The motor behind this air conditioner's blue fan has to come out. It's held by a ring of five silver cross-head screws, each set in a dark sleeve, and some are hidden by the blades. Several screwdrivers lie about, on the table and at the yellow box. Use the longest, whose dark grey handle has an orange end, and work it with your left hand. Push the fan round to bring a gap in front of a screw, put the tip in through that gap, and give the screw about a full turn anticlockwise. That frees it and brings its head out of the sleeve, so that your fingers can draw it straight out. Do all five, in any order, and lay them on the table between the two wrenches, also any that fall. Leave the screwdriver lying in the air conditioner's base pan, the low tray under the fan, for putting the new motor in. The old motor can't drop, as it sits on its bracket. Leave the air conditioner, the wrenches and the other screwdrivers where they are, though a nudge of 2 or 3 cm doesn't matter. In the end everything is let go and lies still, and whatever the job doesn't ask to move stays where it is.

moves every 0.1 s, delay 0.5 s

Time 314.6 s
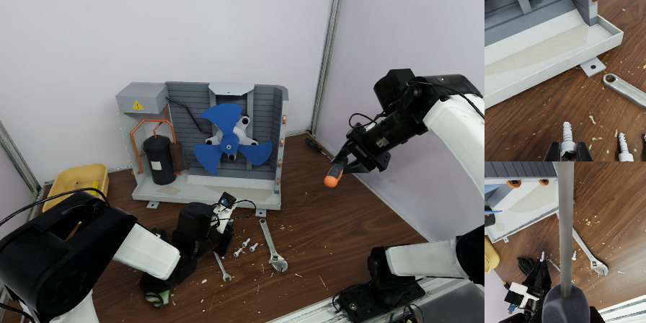C537 R554594374452582530569557455024 L487646374542548577582515445012

L497508491497501497500
L497510492
L497510494
L497506496
L498503499503499497500
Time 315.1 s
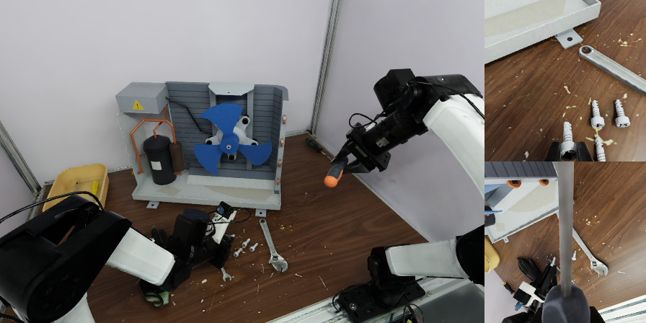C537 R554594374452582530569557455024 L487651367549555567579504439012

L498500500503498497500
L498498500503498497500
L498494499503498497500
L498494499503499498500
L497495498503499498500
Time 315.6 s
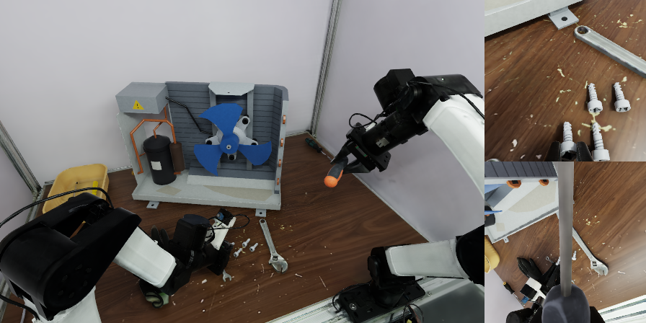C537 R554594374452582530569557455024 L487657365550559564579501438012

L497495498503499498500
L498495499502499498500
L499494501
L499494502
L499495501
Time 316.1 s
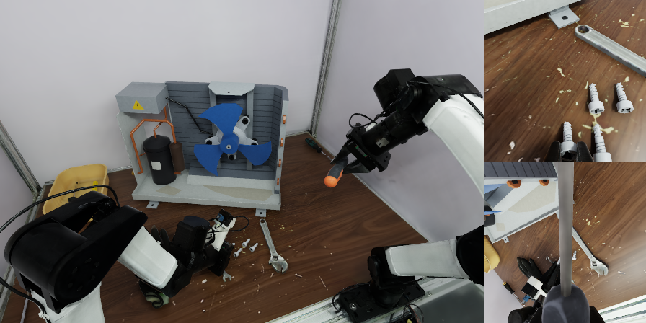C537 R554594374452582530569557455024 L487658365550558565579500438012

L499496501
L500496501
L500497501
hold
hold
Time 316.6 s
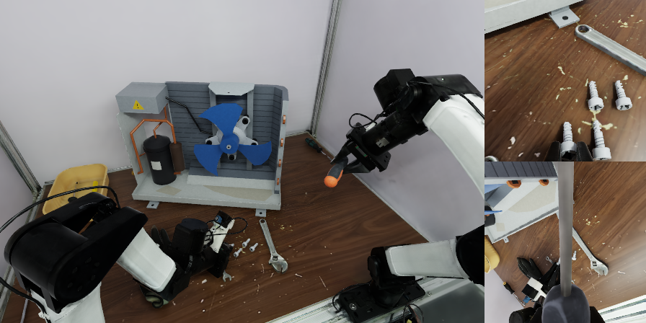C537 R554594374452582530569557455024 L486658364550557565579500439012

hold
hold
L501501500500500501514
L501501499500500501511
L501501500500500501506
